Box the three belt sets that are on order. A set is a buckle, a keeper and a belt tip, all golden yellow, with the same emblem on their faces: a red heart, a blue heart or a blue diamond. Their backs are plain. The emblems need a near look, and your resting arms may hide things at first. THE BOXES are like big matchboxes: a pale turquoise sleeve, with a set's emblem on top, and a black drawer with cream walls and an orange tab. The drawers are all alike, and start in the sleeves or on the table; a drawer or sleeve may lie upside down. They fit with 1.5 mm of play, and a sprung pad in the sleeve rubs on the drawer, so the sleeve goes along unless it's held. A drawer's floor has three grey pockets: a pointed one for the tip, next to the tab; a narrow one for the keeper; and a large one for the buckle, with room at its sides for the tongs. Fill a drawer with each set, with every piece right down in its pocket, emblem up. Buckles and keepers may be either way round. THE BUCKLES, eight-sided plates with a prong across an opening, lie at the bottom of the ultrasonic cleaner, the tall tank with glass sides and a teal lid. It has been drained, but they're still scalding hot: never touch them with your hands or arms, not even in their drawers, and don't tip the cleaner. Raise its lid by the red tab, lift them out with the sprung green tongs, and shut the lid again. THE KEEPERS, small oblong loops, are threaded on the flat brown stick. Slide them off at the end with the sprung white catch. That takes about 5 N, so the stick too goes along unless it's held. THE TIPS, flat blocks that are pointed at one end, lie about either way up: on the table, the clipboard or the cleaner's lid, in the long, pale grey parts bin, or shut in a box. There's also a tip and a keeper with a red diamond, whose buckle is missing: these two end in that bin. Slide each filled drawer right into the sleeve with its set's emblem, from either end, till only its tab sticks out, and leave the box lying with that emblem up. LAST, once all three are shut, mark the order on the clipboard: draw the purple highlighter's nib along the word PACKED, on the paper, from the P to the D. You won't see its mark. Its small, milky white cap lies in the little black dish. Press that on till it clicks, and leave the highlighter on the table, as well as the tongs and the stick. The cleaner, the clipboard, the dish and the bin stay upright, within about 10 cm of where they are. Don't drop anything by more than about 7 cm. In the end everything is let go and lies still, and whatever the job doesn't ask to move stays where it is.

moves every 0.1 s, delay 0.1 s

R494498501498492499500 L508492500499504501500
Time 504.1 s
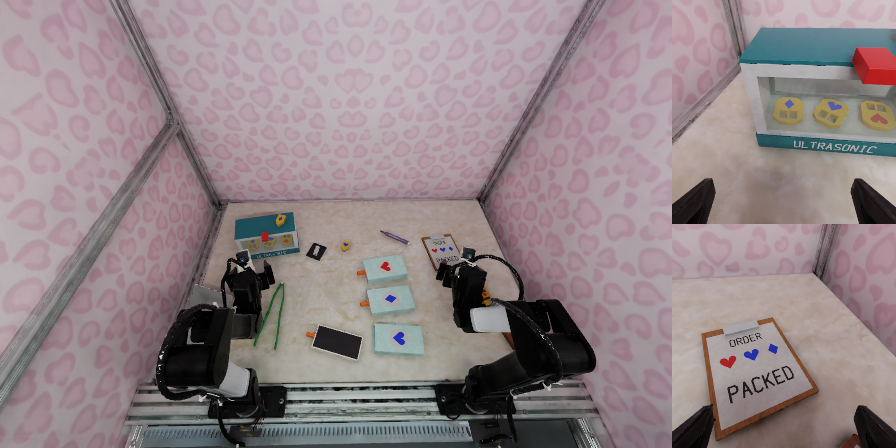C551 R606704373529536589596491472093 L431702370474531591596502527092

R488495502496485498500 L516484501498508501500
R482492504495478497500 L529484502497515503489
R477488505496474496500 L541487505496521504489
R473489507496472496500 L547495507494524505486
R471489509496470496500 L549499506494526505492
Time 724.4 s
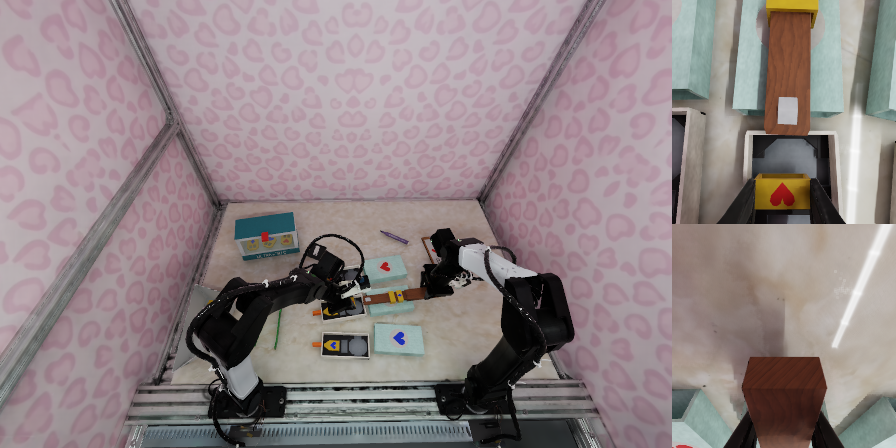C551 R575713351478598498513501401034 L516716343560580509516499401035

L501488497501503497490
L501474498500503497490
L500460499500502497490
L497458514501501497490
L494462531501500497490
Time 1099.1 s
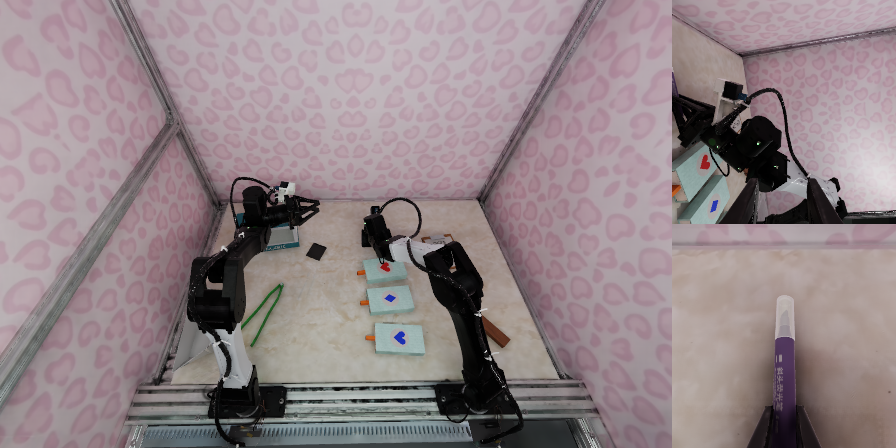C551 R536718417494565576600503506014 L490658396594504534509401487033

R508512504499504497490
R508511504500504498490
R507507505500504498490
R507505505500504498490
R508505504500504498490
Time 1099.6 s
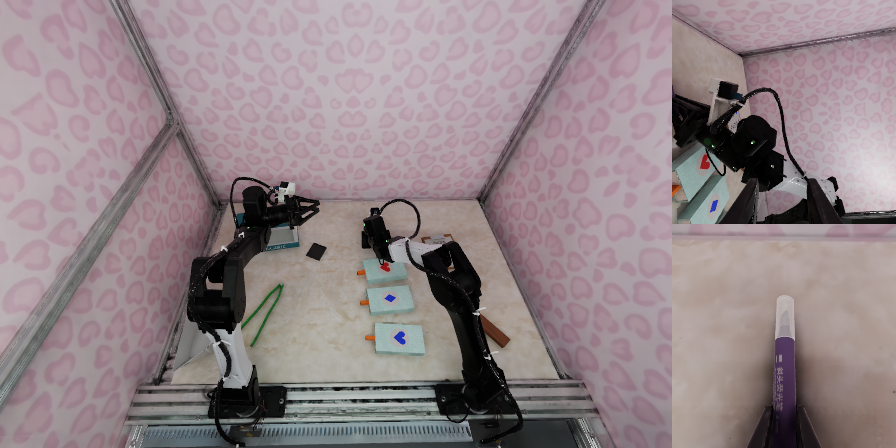C551 R537721417495566575600501505014 L490658396594504534509401487033

R507504504500504498490
R507504504500504499490
R507504504500504499490
R506503504500503499490
R505502503
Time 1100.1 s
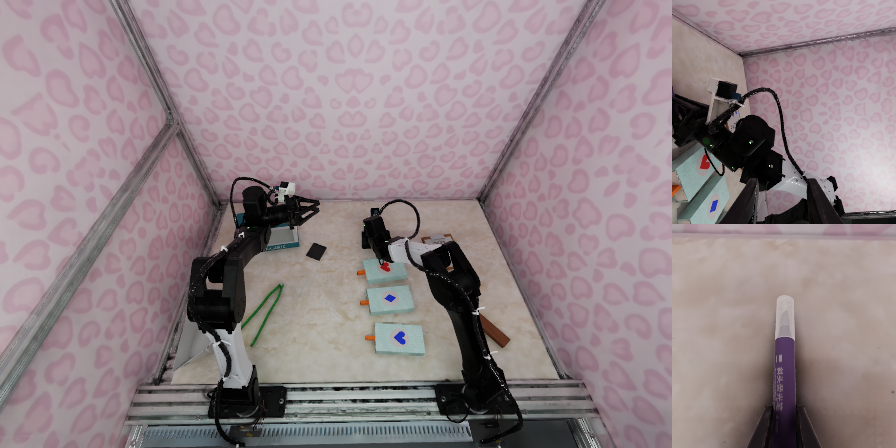C551 R537721418497565576600500504014 L490658396594504534509401487033

R504502501
R502502500
R501502499
R500502499
R500502498
R500502498
R500502498
R500502498
R500502498
R500502498
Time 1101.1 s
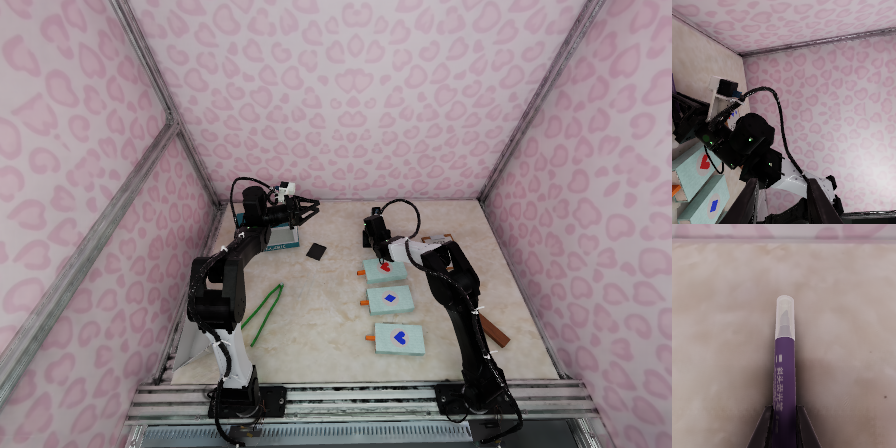C551 R539721419498565576600500502014 L490658396594504534509401487033

R500502498
R500502498499500500521
R500502499499500500521
R500502499499500500518
R499501499
R498501499
R498501499
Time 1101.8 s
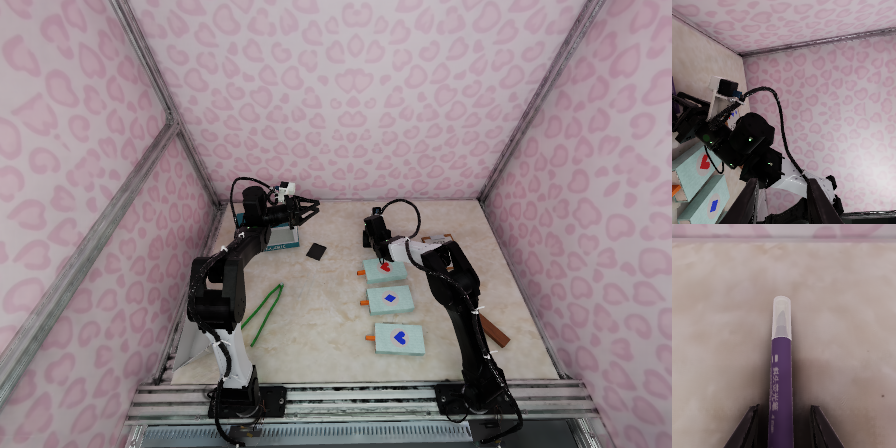C551 R539721419499565576600500501034 L490658396594504534509401487033

R497488496
R496474493500498500500
R497461492
R499448491
R497435492503499501500
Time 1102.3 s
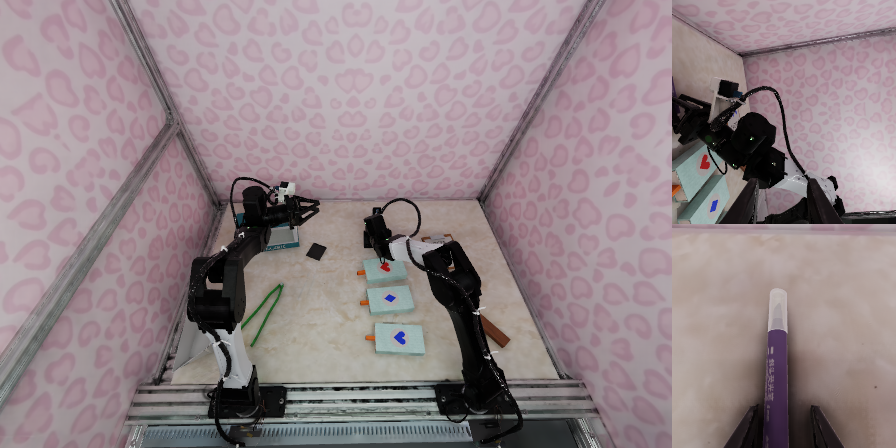C551 R540720416501569572600497501034 L490658396594504534509401487033

R495424493506499503500
R493420492507499503500
R493422489507499503500
R494439492506500503500
R496456496506500503500
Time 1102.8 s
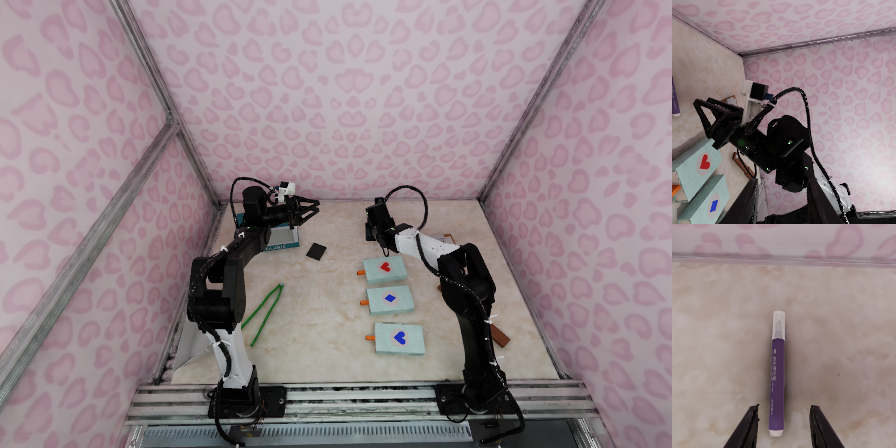C551 R540704413500569572600497503034 L490658396594504534509401487033

R498469499505501502500
R498474500505501502500
R497473502506501502500
R497471503507501503500
R497471504507500503500
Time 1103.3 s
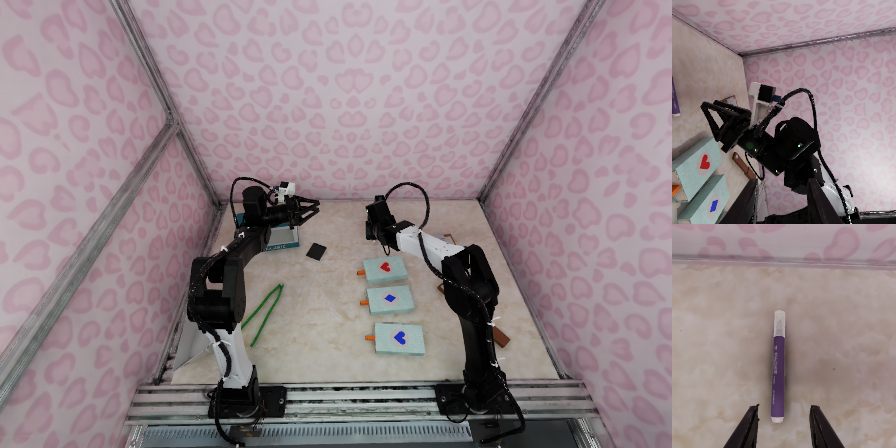C551 R540701411500570571600497503034 L490658396594504534509401487033

R497474503507500503500
R498482504505500502500
R498492503503500501500
R499501502
R499505501
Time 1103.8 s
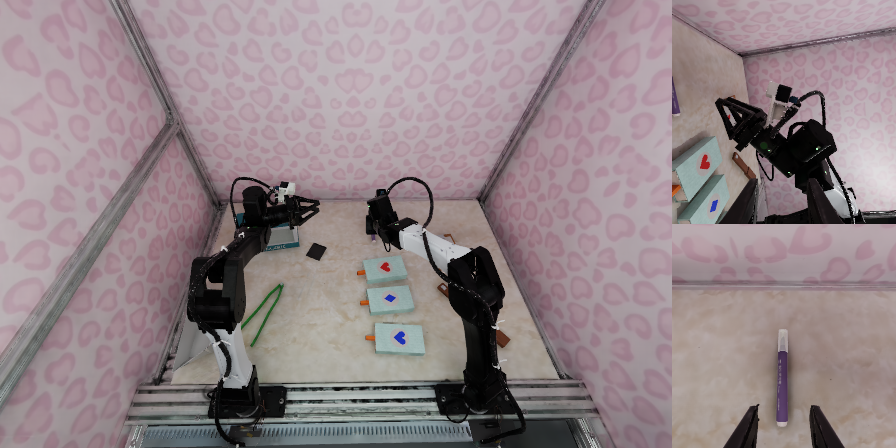C551 R539693412499566576600500502034 L490658396594504534509401487033

R499505501
R500505500
R500506500
R500506500
R500506500
R500506499
R500506499
R500506499
R500506499
R500506499
R500505499
R500505499
R500505499
R500505499
R500505499
R500504500
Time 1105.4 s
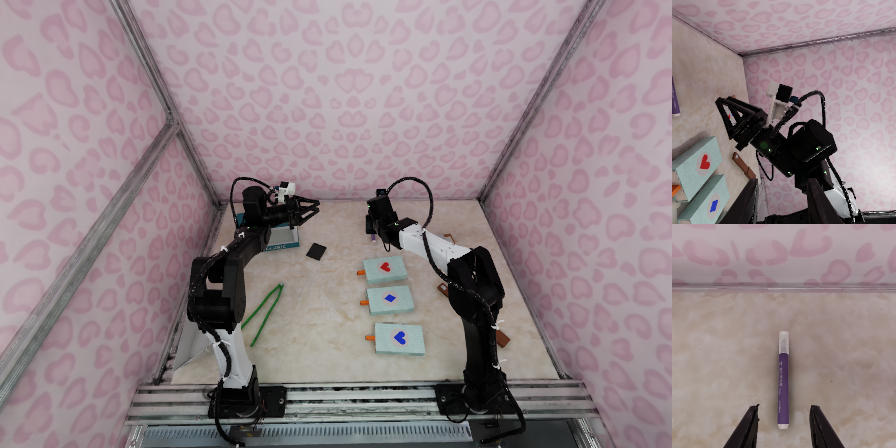C551 R539693413498565576600500502034 L490658396594504534509401487033

R500503500
hold
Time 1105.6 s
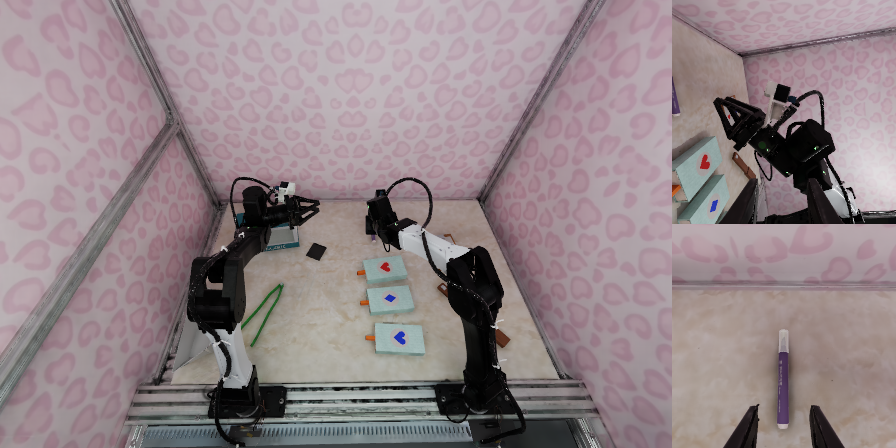C551 R539694413498565576600500502034 L490658396594504534509401487033

done
